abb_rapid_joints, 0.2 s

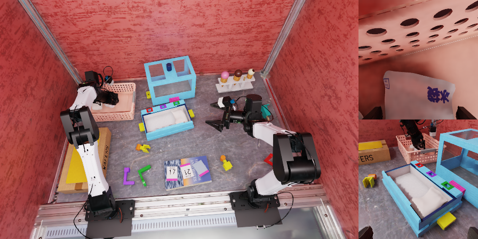R joints 0 90 41 19 -66 -27, 347 -153 167, 36 91 -22, 93 -37 1, 88. L joints 10 143 121 -44 11 23, 574 367 29, 43 -12 -89, -28 -96 0, 69. Camera -119 4 887, 53 -1 -85, -6 -100 -2
T_ROB_R: MoveAbsJ [0.2,89.9,41.2,18.8,-66.3,-27.2], vmax, fine, tool0;
T_ROB_R: g_MoveTo 88.2;
T_ROB_L: MoveAbsJ [9.8,142.7,121.3,-44.3,11.3,23.0], vmax, fine, tool0;
T_ROB_L: g_MoveTo 69.0;

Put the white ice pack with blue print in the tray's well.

T_ROB_R: g_MoveTo 89.2;
T_ROB_L: MoveAbsJ [9.7,143.1,121.4,-44.3,10.9,23.0], vmax, fine, tool0;
T_ROB_L: g_MoveTo 58.8;
